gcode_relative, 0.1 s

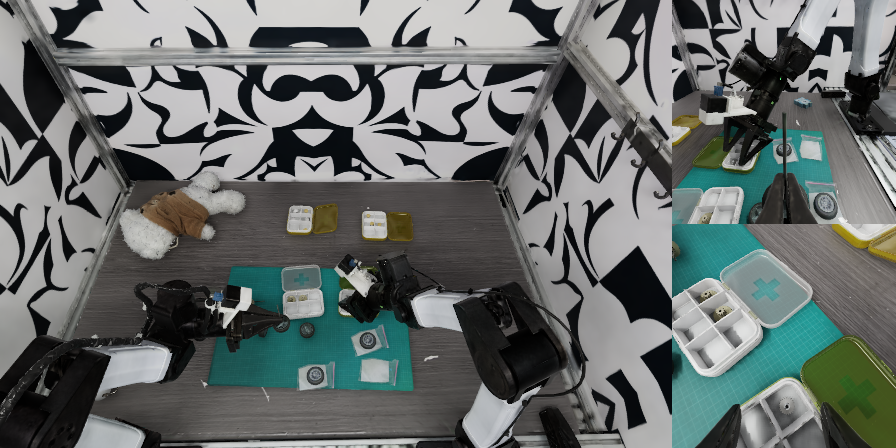R 344 -89 40, 41 59 -69, 81 -59 -2, 54. L 227 66 168, 7 -99 -7, -100 -7 0, 1. Camera -109 -33 892, 62 -3 -79, -2 -100 2

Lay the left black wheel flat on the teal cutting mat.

T1 G91 G1 X-15.5 Y12.8 Z12.2 A0.8 B-0.7 C1.5 S54.4
T2 G91 G1 X0.0 Y0.0 Z0.0 A0.0 B0.0 C0.0 S0.0
